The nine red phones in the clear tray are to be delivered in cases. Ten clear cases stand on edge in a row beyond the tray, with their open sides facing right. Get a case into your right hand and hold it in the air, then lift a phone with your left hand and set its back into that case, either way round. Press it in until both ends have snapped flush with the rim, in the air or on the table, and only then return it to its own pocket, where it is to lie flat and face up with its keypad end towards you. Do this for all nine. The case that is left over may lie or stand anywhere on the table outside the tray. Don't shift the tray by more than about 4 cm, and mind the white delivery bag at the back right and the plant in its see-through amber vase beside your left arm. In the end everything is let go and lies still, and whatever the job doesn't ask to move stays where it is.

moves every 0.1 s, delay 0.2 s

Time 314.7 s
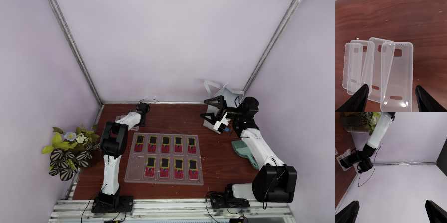C549 R546633364401499514501400501094 L445716406464582545592539504069

L500482509506501500500
L500482508506501500500
L500483507505500500500
L500485505505500500500
L500486503504500500500
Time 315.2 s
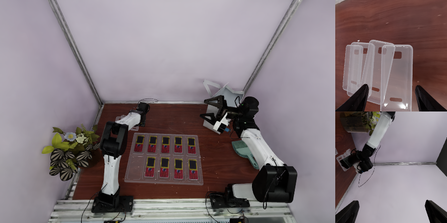C549 R546633364401499514501400501094 L445716407464581547592539504069

L500487503503500500500
L500490501
L500496500
hold
hold
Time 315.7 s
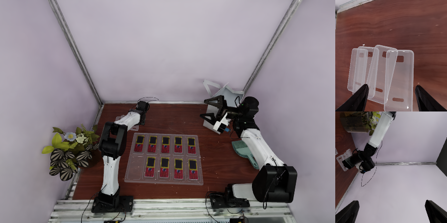C549 R546633364401499514501400501094 L445712408463579550592539506069

hold
L500503499502502496500
L499506498505504491500
L499507498505504490500
L499505501504503492500
L502502506504502494500
L504502504503502496500
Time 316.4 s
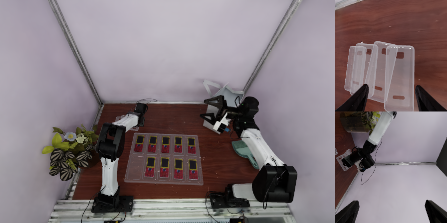C549 R546633364401499514501400501094 L444713406468579552594535505069

L503504501501502497500
L502504500500501497500
L501503500
hold
L498501499
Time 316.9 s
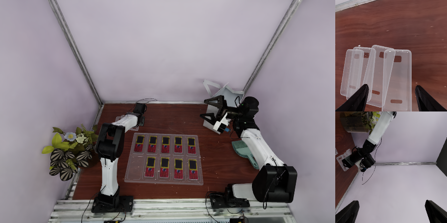C549 R546633364401499514501400501094 L445713407471578555595532504069

L498501499
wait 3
L500506499499500501500
L500511498498500501500
L500512498
L500516498497500501500
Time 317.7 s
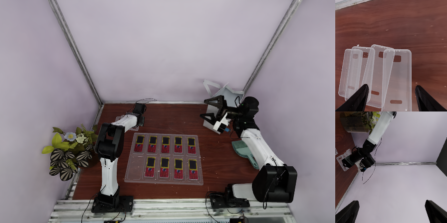C549 R546633364401499514501400501094 L444714407472579555595530504069

L500518497496500501500
L500520497495500501500
L500523497495500502500
L500525496494500502500
L499528496493500502500
L499529495493500502500
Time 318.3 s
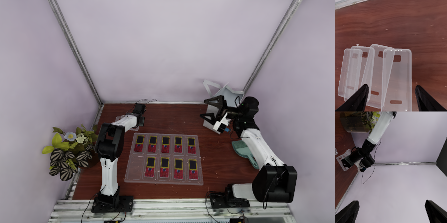C549 R546633364401499514501400501094 L444715407472579555595530504069

L499526496494500502500
L500523496495500502500
L500521496495500501500
L500521496495500501500
L500521496495500502500
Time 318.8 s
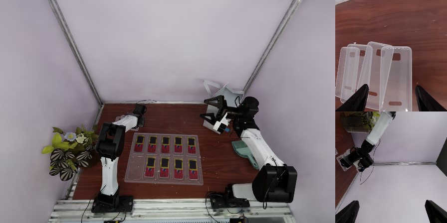C549 R546633364401499514501400501094 L444717407472580553595531504069

L500521496495500502500
L500518497496500501500
L500510498
L500502500
hold
hold
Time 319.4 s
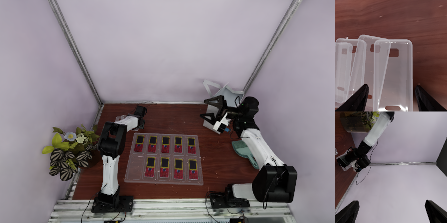C549 R546633364401499514501400501094 L444722406471582550595532502069

L500499500500500500481
L500499500500500500481
L500499500500500500490
hold
hold
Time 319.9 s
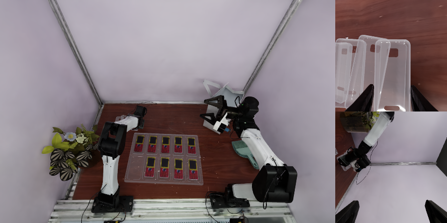C549 R546633364401499514501400501094 L444722406471582550595532502052

hold
L501484502503500500500
L501469503507500499500
L501455504510500498500
L502441505513500497500
L503434505516500497500
L502442503514500497500
L505455494509506497500
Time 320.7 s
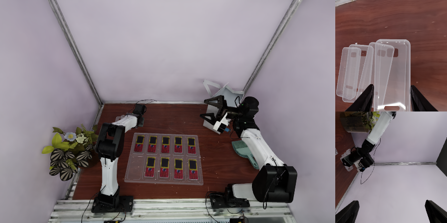C549 R546633364401499514501400501094 L444713407473578556595530504052

L507464488504512497500
R493509507492498501500 L512473480500520497500
R487518513484497502500 L515476477498524497500
R481527517477496503500 L515481473497526497500
R477529517475496503500 L516485471496527497500
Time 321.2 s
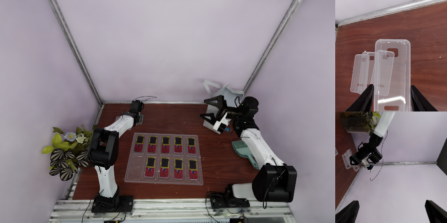C549 R545634365401499514501400505094 L447701404482575563596527496052

R475529514475496503500 L517487469495528497500
R475529512474496503500 L518487469495529496500
R475531510474496502500 L518487468495529496500
R474532509474496502500 L519487467495529496500
R473532507474496502500 L519488466495529496500
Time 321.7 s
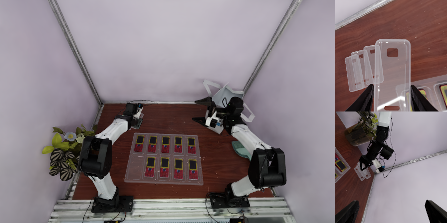C549 R537646371400500508503407536094 L451697394503580560591523466052

R473533505473496502500 L519488465494529496500
R473533503473496501500 L519489463494529496500
R473532501473496501500 L519489462494529496500
R472533499474496501500 L519488462494530495500
R472535497473496500500 L518486462495530495500
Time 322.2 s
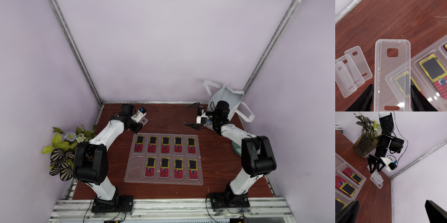C549 R527659373400501502500425566094 L457695384523584549576516437052

R472535495473496500500 L518484462495529495500
R473533493474496499500 L519480463496529494500
R473534491474496499500 L520478464496529493500
R474534489474496499500 L520478464496529493500
R474535487474496499500 L519480462495529493500
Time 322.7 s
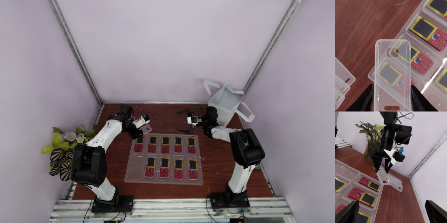C549 R517672371400502495495452588094 L463695373538587530552507415052

R475535486474496498500 L519482461495529493500
R474533484474496498500 L516486469496522494500
R473532482475496498500 L512489478496515495500
R480522486482497499500 L509491486497508495500
R474512487488497499500 L508492490498505495500
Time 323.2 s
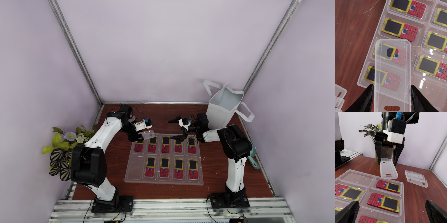C549 R508686366401504488488485598094 L468691363547587514526501403052

R466503489494497500500 L508493492498504495500
R459500489496496501500 L508493493498503495500
R465501492498497501500 L507494494499502496500
R472500495499498500500 L505495497500501497500
R476498497 L503497498
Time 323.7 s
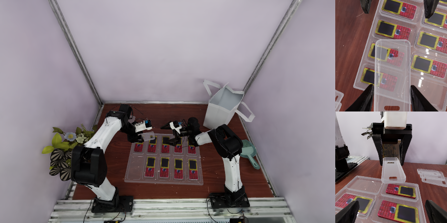C549 R496690361402504482482500598094 L469690361550586510521499402052

R476497497501499501500 L501497499
R477500494
R481503495500498500500
R484502496
R486500497
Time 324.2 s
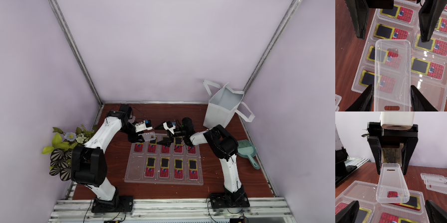C549 R488689359402503480480499598094 L470690360552585509521498402052

R486500496
R486501496
R486501496500498500500
R489502497
R492503497
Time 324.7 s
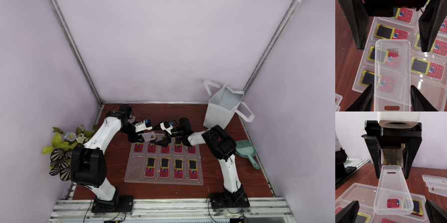C549 R484688358402503480480499598094 L470689360552585510521499402052

R494503497
R494503497
R494502497
R494502497
R495502497
R497501499
hold
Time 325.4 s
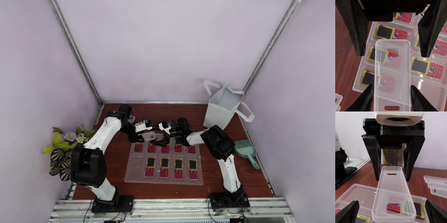C549 R482689358402503478478500598094 L470689360552585510521499402052

hold
hold
hold
hold
R500500500500500500460
R500500500500500500460
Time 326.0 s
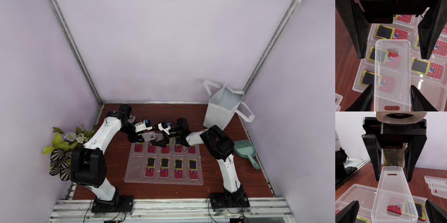C549 R482689357402503478478500598094 L470689360552585510521499402052

R500500500500500500460
R501500499500500500460
R501500499500500500460
R501500499500499500460
R501500499500499500460
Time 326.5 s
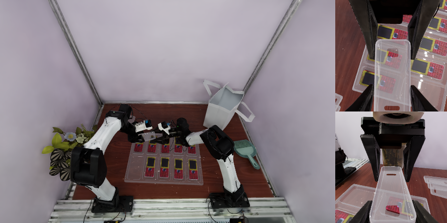C549 R482689358402503479479500598054 L470689360552585510520499402052

L500501500500500500522
L500501500500500500522
L500501500499500500513
hold
hold
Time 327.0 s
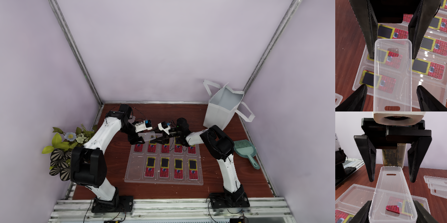C549 R482689358402503479479500598054 L470689360552585510520499402073

hold
R515499504 L500495500
R529499508500501500490 L500490500
R540499509 L500486501
R547496511501504501490 L500485501
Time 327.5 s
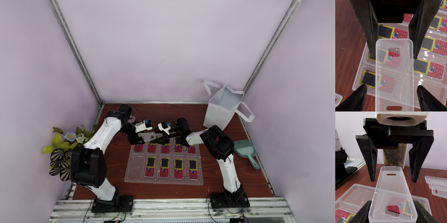C549 R483689357403503478478500597054 L470689360552585510520499402074

R547488509503504502490 L500487500
R544481505504504503490 L500489498
R543478505505505503490 L500493499
R544478504504506502490 L500496499
R543480504503506502490 L500498499
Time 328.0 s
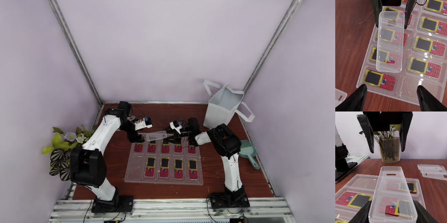C549 R500693363401505484484505599054 L470684361552585510520499402074

R539472506503505502490
R534464508503505502490
R529459507503505502490 L500498501
R526455505501504501490 L506503503500495500488
R524457504499504500490 L512508504499489499488
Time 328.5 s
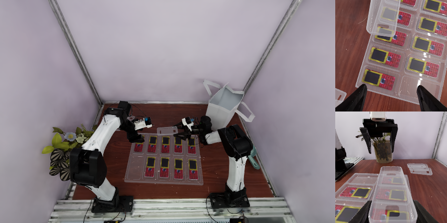C549 R516686368400503494494503600054 L470683360552585510520499402074

R523458505498504500490 L517512505499485499493
R522456505498504500490 L518512505500482499500
R523454504499504500490 L517508509502480499500
R523454501499504500490 L516506511504478498500
R523453498499505500490 L516506513504478498500
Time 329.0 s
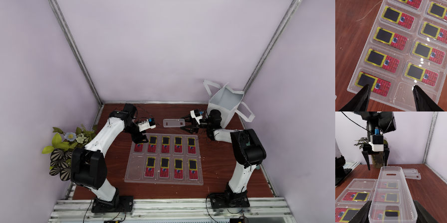C549 R525671372400502499499501600054 L475688360550586512531495405062

R523453495498505500490 L516507513504477498500
R523454494498505500490 L516506515504477498500
R523455491498504501490 L516506515504477498500
R523455489498504501490 L516505515504477498500
R522457487497504501490 L515505515505477498500
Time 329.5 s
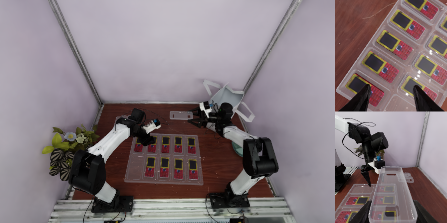C549 R533654372400502506506500600054 L482693361546586522551494414062

R515467489498503500490 L518508515505474497500
R508478492 L520511516504471497500
R503489495 L523512517504469497500
R502495497 L523514519504467497500
R502494497 L522519519503466497500
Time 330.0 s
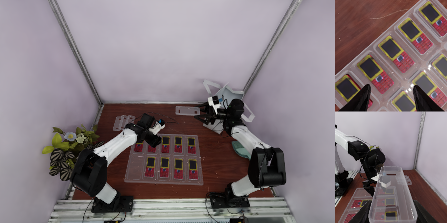C549 R539643369400502508508502600054 L490697362539586533571495430062

R502493497 L520520519503465497500
R502492497 L520518519503465497500
R502492497503501500490 L521514520504465497500
R501494499 L518512520506465496500
R501497501 L512511519507467496500
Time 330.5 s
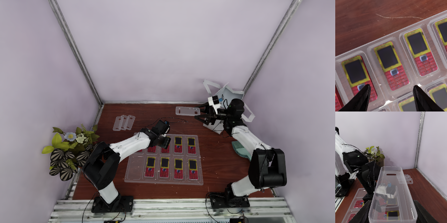C549 R539643368400502509509504600054 L500706363525587542590494457062

R500500501 L503509515506474496500
L498509514505480498500
L497507512505486499500
L499508510504490500500
L500508509504493501500
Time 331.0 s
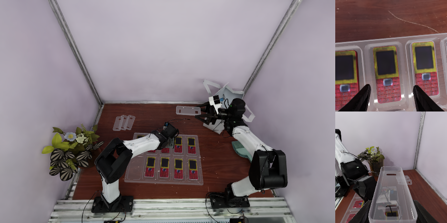C549 R540641368400502509509502600054 L503712365513587548599494485062

L500507508504494501500
L500506508504495501500
L500506508504495501500
L500506507503495501500
L501504507504496500500
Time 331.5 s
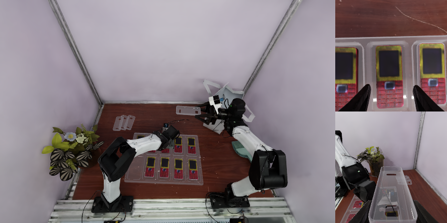C549 R540641368400502509509502600054 L502716365509587548599495491062

L501501507504497500500
L501499507504497500500
L501500507504497500500
L501500507504498500500
L501500507504498501500
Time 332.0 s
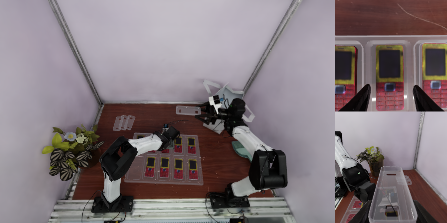C549 R540641368400502509509502600054 L502717365508588548600495492062

L500500506504498501500
L500499504503498500500
L500498503
L500499501
hold
